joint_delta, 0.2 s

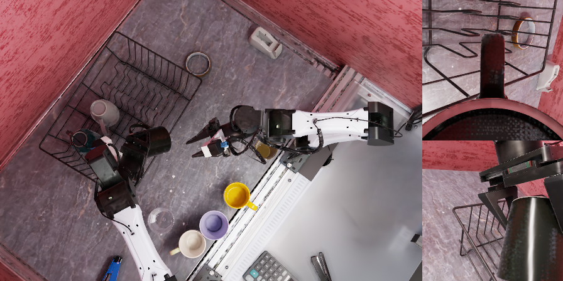R joints 35 59 40 6 -23 -25, 260 -51 266, 53 82 -22, 83 -45 33, 37. L joints -25 107 102 -51 33 -49, 382 25 228, 18 -69 -70, 17 -68 71, 80. Camera 138 38 1352, 9 -12 -99, -80 -60 0

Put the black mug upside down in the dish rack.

R570509557258578526501 L483534548548428630459
